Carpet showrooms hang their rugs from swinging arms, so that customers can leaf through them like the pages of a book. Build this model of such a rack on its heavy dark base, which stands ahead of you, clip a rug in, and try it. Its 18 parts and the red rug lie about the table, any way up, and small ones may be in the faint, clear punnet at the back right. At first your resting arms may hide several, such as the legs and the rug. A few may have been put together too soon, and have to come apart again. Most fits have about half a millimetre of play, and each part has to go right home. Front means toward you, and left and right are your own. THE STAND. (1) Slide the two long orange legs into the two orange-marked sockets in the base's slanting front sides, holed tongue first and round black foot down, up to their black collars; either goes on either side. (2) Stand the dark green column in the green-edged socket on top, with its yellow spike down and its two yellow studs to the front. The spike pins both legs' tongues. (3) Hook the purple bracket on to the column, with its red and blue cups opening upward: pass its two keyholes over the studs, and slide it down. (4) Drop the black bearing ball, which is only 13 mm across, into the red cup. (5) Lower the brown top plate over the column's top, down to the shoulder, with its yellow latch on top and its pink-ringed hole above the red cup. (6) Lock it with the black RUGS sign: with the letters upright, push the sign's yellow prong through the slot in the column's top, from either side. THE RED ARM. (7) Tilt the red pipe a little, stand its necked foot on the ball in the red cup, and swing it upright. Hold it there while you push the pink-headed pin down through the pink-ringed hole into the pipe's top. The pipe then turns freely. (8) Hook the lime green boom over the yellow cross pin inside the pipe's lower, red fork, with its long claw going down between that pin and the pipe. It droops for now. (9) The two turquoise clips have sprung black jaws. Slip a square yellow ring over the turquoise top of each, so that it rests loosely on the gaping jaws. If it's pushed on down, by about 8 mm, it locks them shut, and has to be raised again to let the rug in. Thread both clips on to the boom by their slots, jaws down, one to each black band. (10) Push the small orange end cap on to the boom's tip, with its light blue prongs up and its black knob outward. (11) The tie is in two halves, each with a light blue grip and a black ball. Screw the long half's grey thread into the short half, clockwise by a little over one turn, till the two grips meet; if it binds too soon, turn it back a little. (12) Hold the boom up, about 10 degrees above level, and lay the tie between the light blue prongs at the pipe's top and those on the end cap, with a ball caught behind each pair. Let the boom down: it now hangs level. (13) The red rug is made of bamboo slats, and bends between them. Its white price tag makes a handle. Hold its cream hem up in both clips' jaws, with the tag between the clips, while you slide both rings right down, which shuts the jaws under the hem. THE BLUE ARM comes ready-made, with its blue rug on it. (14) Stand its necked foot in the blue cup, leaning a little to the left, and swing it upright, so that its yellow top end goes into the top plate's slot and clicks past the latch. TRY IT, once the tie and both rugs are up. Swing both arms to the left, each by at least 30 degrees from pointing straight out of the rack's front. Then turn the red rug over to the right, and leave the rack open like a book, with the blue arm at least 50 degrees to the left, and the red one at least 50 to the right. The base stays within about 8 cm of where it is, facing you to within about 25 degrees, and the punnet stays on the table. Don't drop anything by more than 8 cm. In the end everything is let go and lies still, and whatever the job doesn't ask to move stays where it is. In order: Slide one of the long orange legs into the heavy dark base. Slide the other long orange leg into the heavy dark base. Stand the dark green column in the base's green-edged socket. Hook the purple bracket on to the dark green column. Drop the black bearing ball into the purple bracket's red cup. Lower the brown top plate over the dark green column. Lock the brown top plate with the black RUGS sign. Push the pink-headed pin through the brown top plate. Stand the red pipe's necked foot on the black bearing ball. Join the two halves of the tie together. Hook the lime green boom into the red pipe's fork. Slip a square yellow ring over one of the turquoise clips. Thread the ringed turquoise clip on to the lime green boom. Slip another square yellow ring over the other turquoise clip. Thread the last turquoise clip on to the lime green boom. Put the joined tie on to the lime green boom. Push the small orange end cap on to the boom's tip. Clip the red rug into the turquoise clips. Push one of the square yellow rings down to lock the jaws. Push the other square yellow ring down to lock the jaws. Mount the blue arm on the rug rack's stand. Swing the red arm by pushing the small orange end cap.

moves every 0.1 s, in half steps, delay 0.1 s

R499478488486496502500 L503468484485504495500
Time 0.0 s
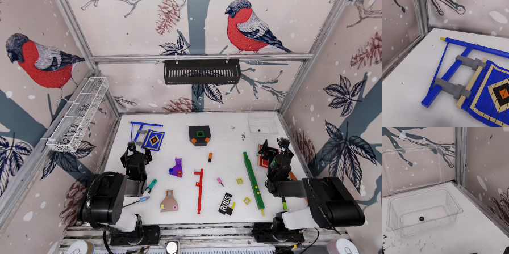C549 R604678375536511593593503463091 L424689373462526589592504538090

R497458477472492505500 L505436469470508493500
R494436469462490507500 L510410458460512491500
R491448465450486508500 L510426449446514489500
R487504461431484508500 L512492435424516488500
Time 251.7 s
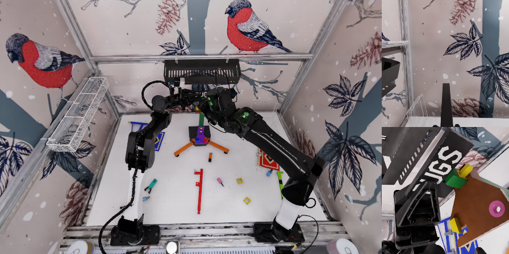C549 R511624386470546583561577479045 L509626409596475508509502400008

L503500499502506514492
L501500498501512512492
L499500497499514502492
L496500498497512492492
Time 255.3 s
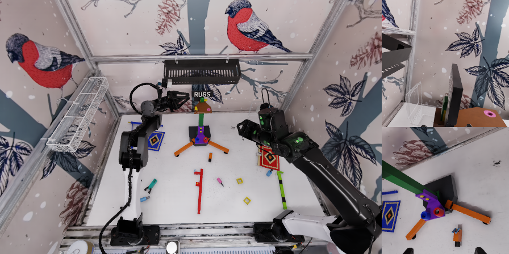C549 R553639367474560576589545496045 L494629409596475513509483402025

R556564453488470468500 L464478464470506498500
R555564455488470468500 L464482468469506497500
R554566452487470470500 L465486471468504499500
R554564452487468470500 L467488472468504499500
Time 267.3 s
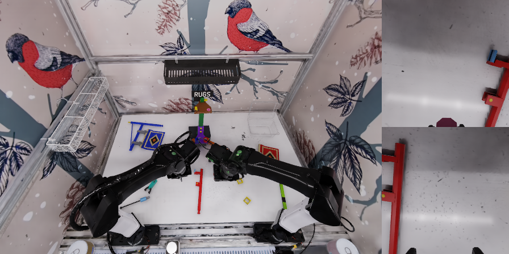C549 R530687335494598521600505505041 L483687341499595531599495516014

R454532479479516493500 L437446513525522503490
R438538477477516492500 L421444510527524503490
R461536476480512491500 L440446512523520502490
R463538475478514490495 L442446511525522503490
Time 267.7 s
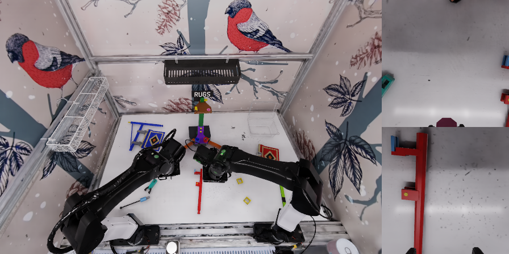C549 R519691333493599513600507500041 L472681341501592539600495508014

R461536476478514490495 L439448508523526504490
R444540477476514489500 L423446505525526503490
R465538475477512488500 L446448504522524499490
R494528480484510486500 L449450501522528501490
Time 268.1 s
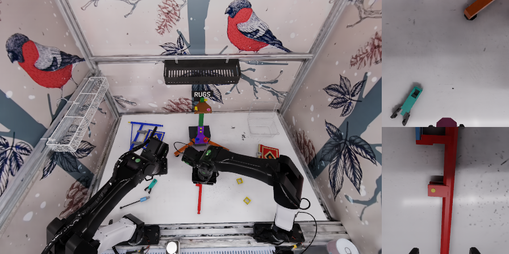C549 R508695332493600506600507495037 L460675342503588547600496502014

R519516482489508486500 L447452500521532503490
R524510487492504488500 L435450499523530504490
R523510488492502488500 L452452498521530503490
R522510490494502489500 L468456499521532503490
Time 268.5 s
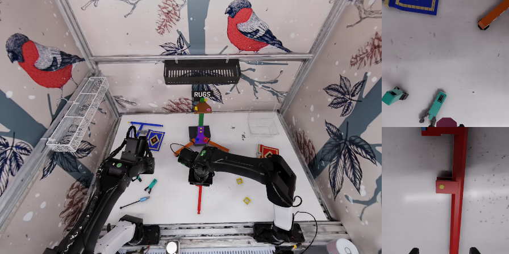C549 R506697330493600502599507492037 L449670342504585553600497496014

R522510490494502489500 L476460500519530502490
R519510493494502489500 L475456502522526501490
R513510495495502491500 L481452503522524501490
R508508497498502495500 L488452503522524501490
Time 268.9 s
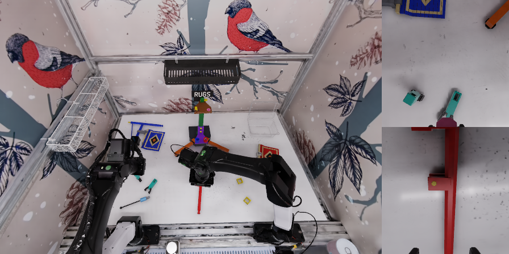C549 R508697329497600500600503491037 L442668341508583555599498488014

R504504500 L491452505522522501490
L494450508523520502490
L494448508523518502490
L494448508523516502490
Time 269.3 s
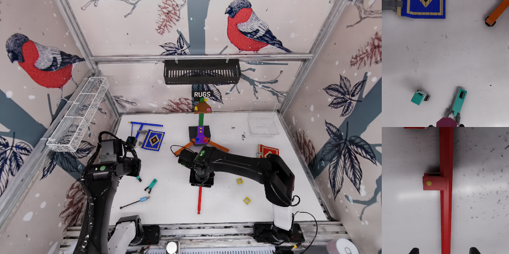C549 R509698329498600499600502491037 L439667341511582555598498483014

L491448509523514502490
L496450509521512503490
L502454510521510503490
L507456510519510502490
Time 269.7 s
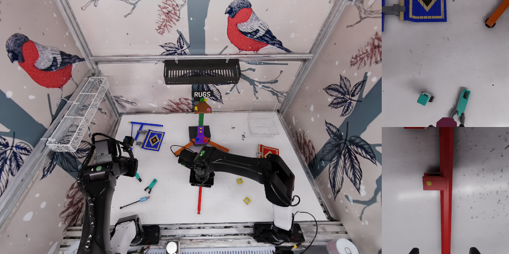C549 R509698329498600499600502491037 L437666341513581557598499480014

L505460509519508502490
L505460509517508501490
L502460510517506501490
L502464510517504501490
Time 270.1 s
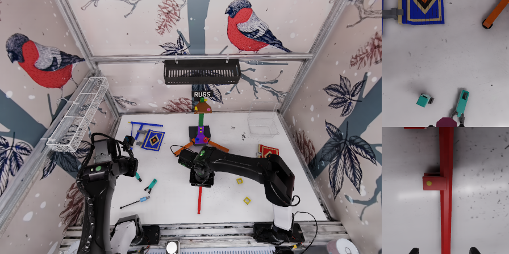C549 R509698329498600499600502491037 L437664341514580558598499478014

L502476505513502501490
L500486504506502501490
L499494506
L498498505
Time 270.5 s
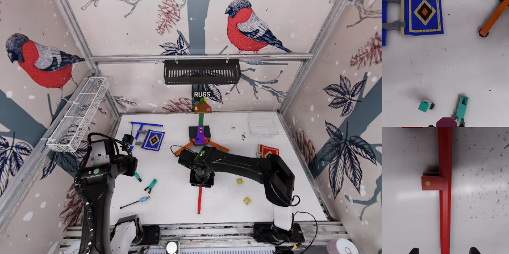C549 R509698329499600499600501491037 L438661341515577562597501476014

L498500504
hold
hold
hold
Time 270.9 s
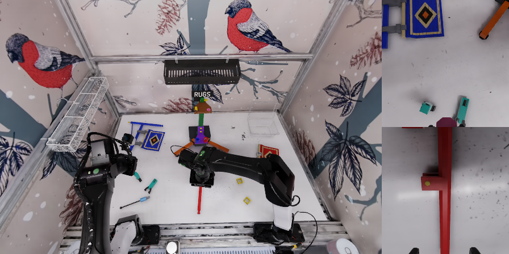C549 R509698329499600500600501491037 L438660341515576563597501476014

R500526500
R500552500
R501568498
R492564503
R488554508
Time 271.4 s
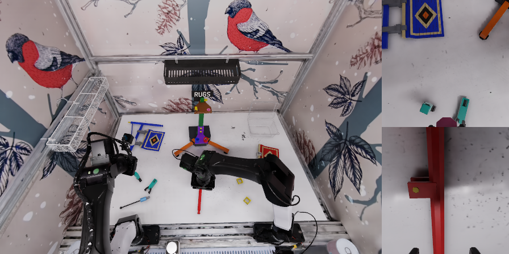C549 R511705328500600499600500491037 L438660341515576563597501476014

R486546507
R489538506
R491534505
R494532504
